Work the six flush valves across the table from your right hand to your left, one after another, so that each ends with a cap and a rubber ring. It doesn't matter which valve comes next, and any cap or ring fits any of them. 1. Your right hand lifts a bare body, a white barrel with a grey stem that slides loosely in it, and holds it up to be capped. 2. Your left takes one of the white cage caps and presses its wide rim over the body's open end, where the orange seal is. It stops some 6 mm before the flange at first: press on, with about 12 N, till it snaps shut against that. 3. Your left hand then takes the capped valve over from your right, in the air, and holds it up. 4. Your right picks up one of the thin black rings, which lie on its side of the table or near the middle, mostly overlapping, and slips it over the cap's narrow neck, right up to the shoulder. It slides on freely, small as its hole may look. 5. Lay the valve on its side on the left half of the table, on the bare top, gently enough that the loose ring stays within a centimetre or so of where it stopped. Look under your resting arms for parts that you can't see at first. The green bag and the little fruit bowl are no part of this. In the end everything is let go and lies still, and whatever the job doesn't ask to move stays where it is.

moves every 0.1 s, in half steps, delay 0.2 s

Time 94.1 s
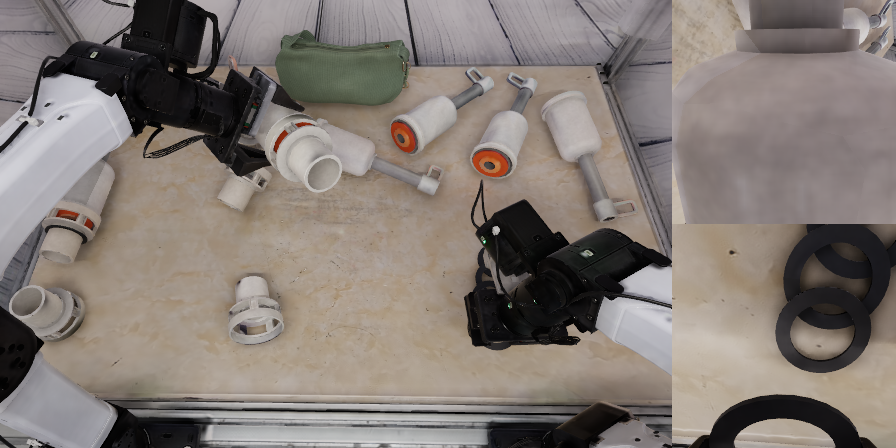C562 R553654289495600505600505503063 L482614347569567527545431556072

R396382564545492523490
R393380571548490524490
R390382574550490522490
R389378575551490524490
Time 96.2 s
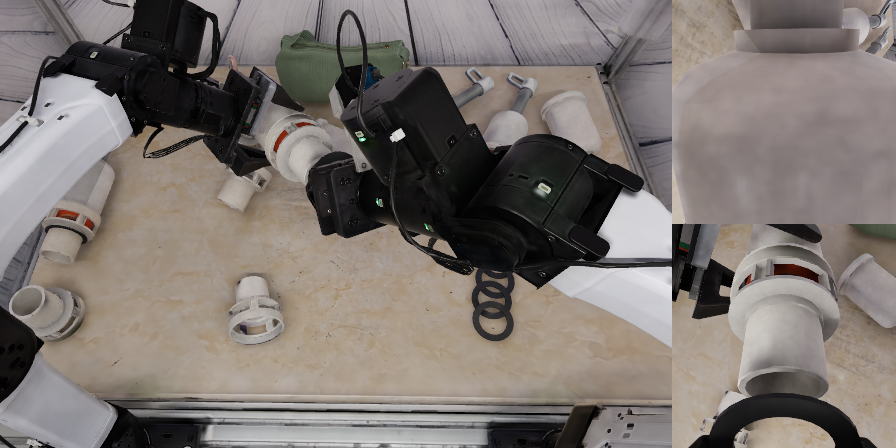C562 R497602320454569555587525542063 L482614347569567527545431556072

hold
hold
hold
R493506510500498503490
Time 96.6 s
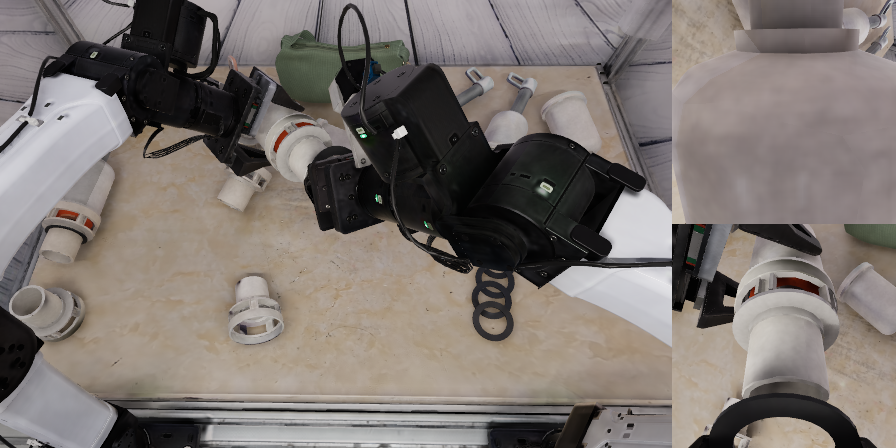C562 R497601320453568556587525542063 L482614347569567527545431556072

R487514523499496506490
R481520532498494504490
R477526535497494502490
R479528526
R479520516
R486516505
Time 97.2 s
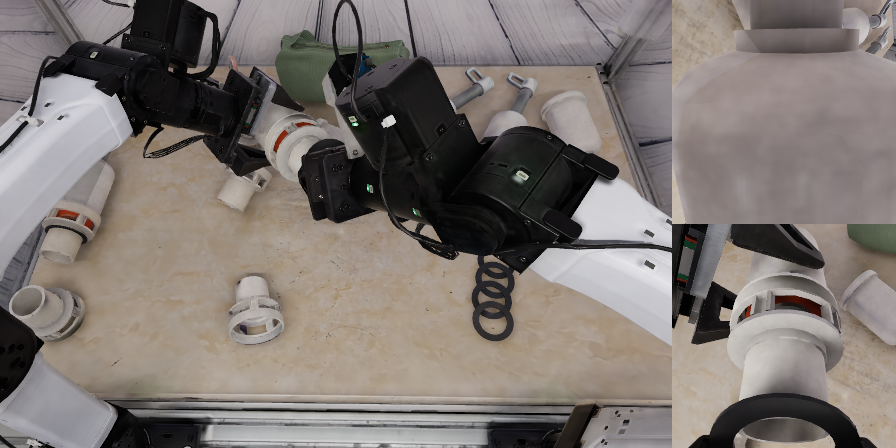C562 R495603325452567556587525543063 L482614347569567527545431556072

R490520500
R492530493
R494542489
R497536492510502507490
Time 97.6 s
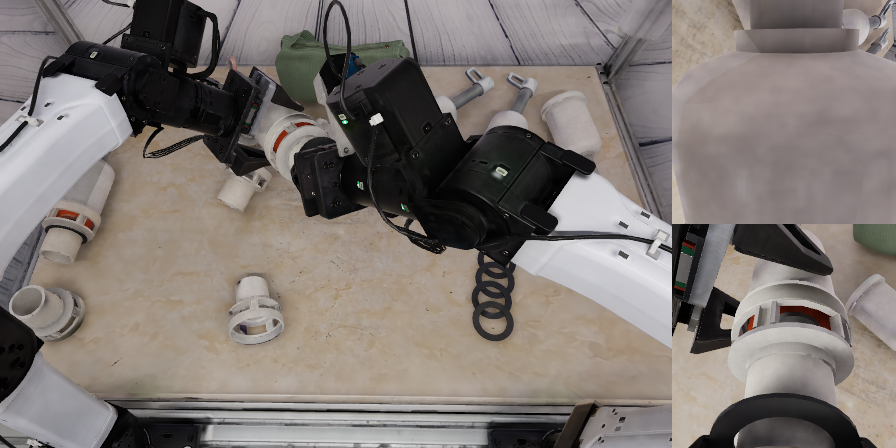C562 R493605326451567556586526544063 L482614348569567527545431556072

R496526495523506513490
R499514498535508519490
R496504505540510522490 L503494498
R491498514541510521490 L503494498
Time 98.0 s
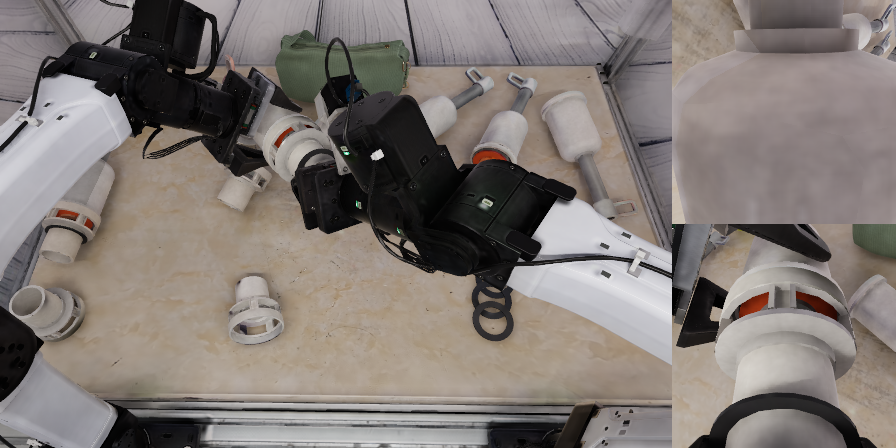C562 R492610326450561561586526545063 L481615348568568527546431556072

R489490526541510521490 L506494498
R487484535537510519490 L509494496
R483480538532508519490 L514494489496504495490
R478480540523504517490 L518496484494506495490
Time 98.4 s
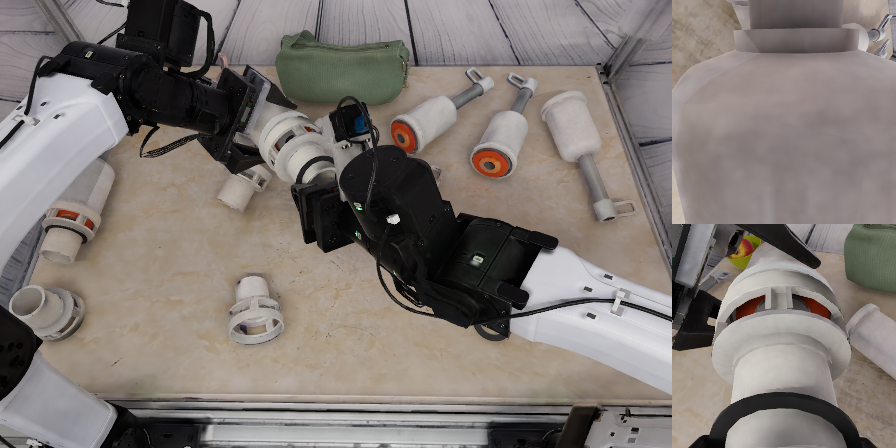C562 R492612327449546573586524545063 L480615350567568530545431556072

R478492540514502512490 L513498485495506496490
R484506532506500505490 L501500494
R486506528505500504490 L491502504
R489504518 L490500510505498504490
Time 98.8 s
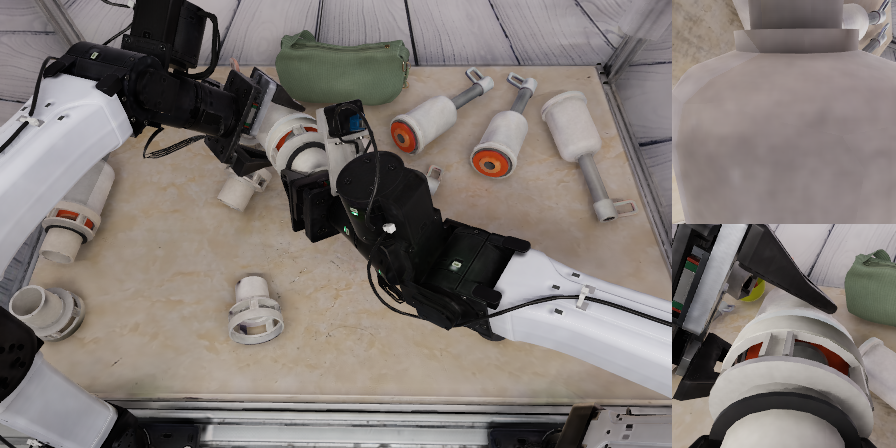C562 R488610332448535578586524546063 L483614347571566525544431557072

R492502516 L495498506
R494502512 L500498503
R496500511 L501496502
R496500511 L500496503
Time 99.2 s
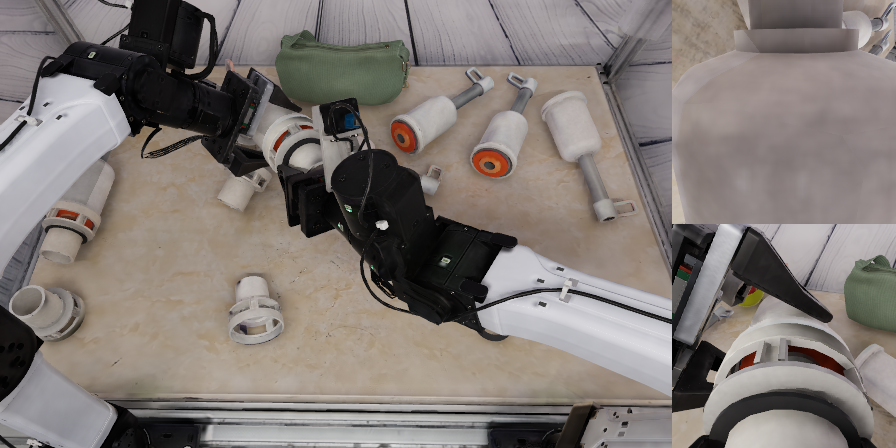C562 R487610334449534579586524546063 L481614348569567526544432558072

R496500511 L501496502
R497500510
R498500507
L502500496
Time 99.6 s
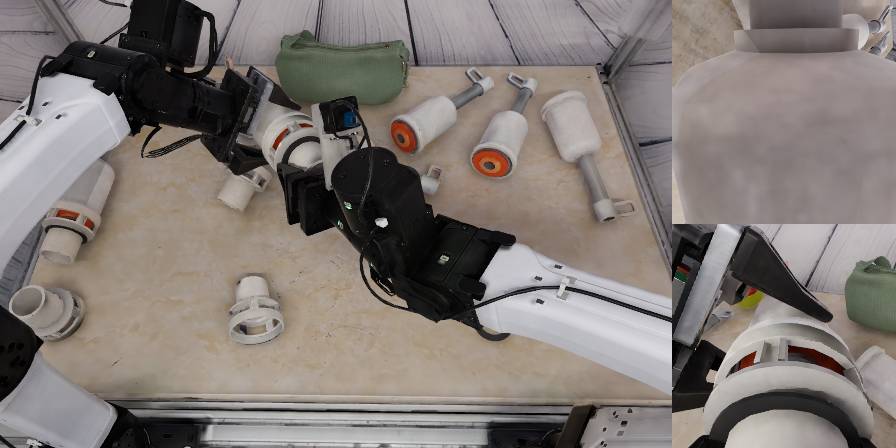C562 R487610335448533579585524546063 L481614348569567528545431556072

hold
hold
hold
hold
